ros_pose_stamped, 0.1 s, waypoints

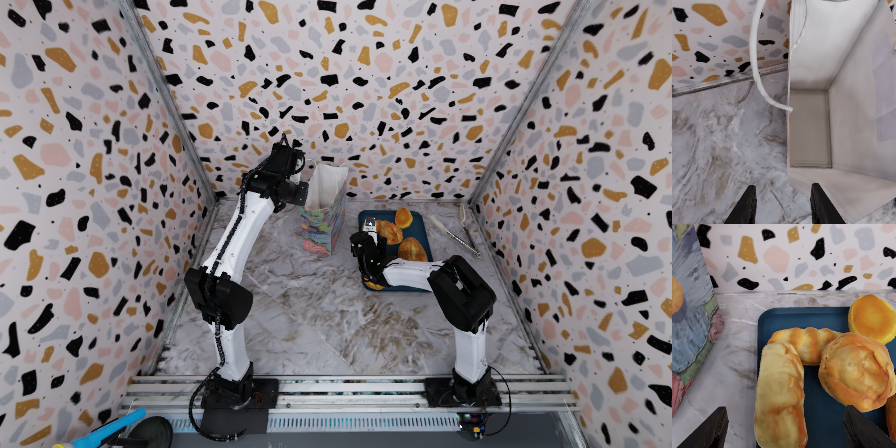R 465 -73 108, 91 -13 -40, -12 -99 5, 73. L 477 166 310, 67 -13 -73, -23 -97 -3, 34. Camera -133 64 896, 64 -2 -77, -1 -100 2
right_pose: {position: {x: 0.4647, y: -0.0732, z: 0.1085}, orientation: {x: 0.837, y: -0.034, z: 0.544, w: 0.054}}
right_gripper: {position: 0.0727}
left_pose: {position: {x: 0.4769, y: 0.1662, z: 0.3096}, orientation: {x: 0.923, y: -0.113, z: 0.366, w: 0.026}}
left_gripper: {position: 0.0344}

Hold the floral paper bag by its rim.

right_pose: {position: {x: 0.4822, y: -0.0694, z: 0.0856}, orientation: {x: 0.839, y: -0.034, z: 0.541, w: 0.050}}
right_gripper: {position: 0.0718}
left_pose: {position: {x: 0.4997, y: 0.1569, z: 0.2927}, orientation: {x: 0.923, y: -0.111, z: 0.367, w: 0.026}}
left_gripper: {position: 0.0339}
